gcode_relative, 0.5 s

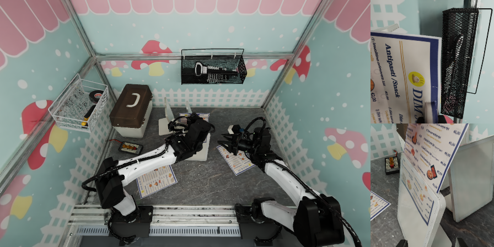R 301 -138 229, 48 83 -28, 87 -50 -1, 38. L 361 5 339, 98 -2 -19, 19 0 98, 8. Camera -119 48 881, 62 0 -78, 0 -100 0

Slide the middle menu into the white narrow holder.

T1 G91 G1 X0.0 Y0.0 Z0.0 A0.0 B0.0 C0.0 S37.4
T2 G91 G1 X-6.1 Y-3.2 Z-30.9 A0.8 B0.0 C0.3 S0.0
